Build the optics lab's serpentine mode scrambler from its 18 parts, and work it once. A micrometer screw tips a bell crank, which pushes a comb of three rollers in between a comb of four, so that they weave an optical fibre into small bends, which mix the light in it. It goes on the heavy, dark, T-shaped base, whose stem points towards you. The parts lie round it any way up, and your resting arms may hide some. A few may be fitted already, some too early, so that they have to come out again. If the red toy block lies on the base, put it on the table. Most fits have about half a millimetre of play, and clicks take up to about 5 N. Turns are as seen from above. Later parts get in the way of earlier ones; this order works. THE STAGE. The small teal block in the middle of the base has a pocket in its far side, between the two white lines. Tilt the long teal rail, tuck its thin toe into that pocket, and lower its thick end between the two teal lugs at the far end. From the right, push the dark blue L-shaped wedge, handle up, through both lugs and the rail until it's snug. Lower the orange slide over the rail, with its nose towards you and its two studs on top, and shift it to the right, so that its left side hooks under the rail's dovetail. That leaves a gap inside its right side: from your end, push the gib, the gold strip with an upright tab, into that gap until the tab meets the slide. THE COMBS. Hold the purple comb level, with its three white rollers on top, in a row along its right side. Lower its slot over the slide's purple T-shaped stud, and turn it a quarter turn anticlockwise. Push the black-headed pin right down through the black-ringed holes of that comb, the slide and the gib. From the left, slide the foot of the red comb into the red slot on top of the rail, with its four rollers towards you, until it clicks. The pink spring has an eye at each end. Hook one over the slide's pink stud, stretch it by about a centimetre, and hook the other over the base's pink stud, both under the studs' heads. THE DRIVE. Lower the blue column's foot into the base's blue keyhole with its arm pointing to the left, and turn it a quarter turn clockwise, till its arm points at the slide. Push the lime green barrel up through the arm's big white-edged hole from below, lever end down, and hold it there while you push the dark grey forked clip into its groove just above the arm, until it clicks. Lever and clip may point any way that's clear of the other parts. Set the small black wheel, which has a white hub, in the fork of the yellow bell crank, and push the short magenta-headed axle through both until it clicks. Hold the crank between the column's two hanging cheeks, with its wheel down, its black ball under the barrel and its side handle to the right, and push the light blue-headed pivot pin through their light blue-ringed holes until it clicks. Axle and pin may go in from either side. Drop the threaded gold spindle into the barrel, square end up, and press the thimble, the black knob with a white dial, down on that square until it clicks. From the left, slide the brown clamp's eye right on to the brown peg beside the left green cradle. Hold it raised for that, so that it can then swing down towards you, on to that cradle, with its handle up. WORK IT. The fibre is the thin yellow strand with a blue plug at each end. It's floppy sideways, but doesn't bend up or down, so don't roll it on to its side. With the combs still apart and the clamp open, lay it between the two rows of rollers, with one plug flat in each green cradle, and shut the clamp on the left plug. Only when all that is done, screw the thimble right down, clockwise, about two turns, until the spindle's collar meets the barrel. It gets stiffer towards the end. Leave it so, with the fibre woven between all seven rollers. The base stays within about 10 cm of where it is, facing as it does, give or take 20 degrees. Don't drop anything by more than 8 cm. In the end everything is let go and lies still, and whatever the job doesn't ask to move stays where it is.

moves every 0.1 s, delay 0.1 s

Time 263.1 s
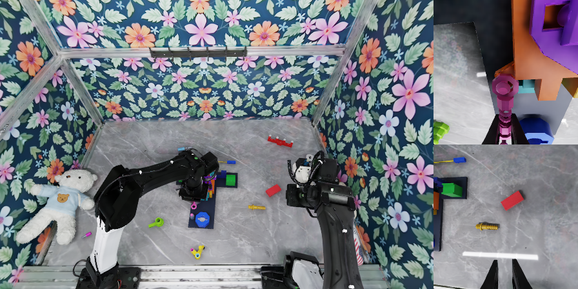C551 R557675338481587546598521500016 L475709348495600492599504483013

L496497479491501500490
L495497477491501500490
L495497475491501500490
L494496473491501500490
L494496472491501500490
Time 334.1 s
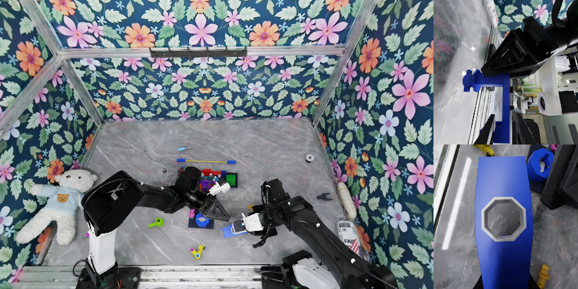C551 R524700318450587505476481595026 L507690324585513449502403478024

hold
hold
L488495504502495504500
L475490507504492507500
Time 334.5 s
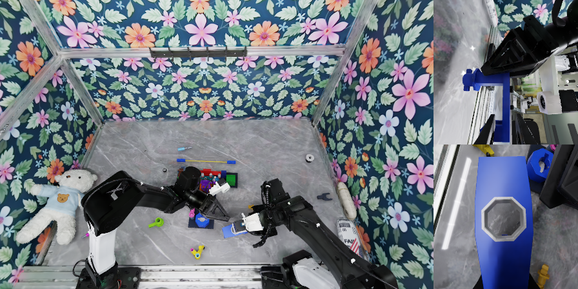C551 R524700318450587505476481595026 L506690324585514449503402478024

L464487511507488511500
L461490513508486513500
L467503509505488515500
R491497502499502501490 L465511507503487517500
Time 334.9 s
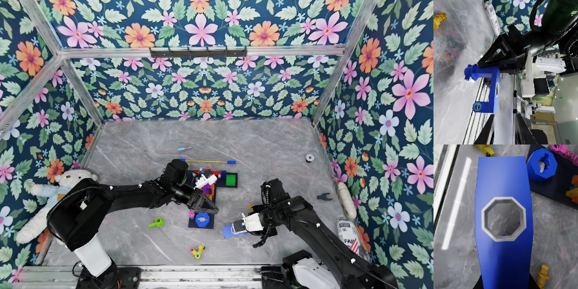C551 R524700318450587505476481595026 L494680328590522462510406469024

R482495505498504501490 L463513507503487519500
R480494507497505500490 L465511506503488517500
R473494513496509500490 L465507507504488516500
R468494517495512499490 L463509506503488517500
